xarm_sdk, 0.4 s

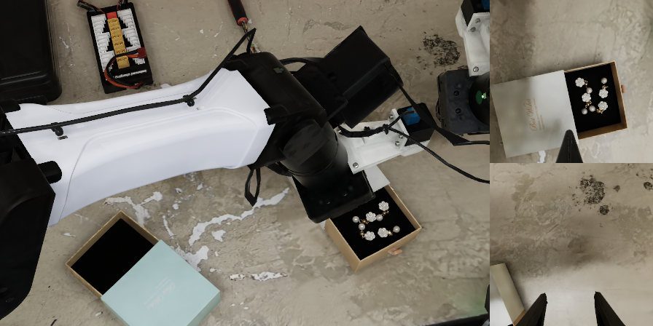R 253 -325 98, 46 -4 -89, -10 -100 0, 48. L 192 -169 73, 7 -39 -92, -99 -12 -2, 0. Camera -120 4 725, 49 -10 -87, -20 -98 0
right.set_servo_cartesian([253.4, -325.1, 97.7, -179.8, -27.5, -5.8])
right.set_gripper_position(435)
left.set_servo_cartesian([191.9, -168.5, 73.5, -178.6, -23.5, -83.7])
left.set_gripper_position(0)

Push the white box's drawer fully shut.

right.set_servo_cartesian([195.3, -290.6, 92.3, -180.0, -21.7, 2.4])
right.set_gripper_position(445)
left.set_servo_cartesian([213.2, -166.2, 88.7, -179.3, -39.1, -93.1])
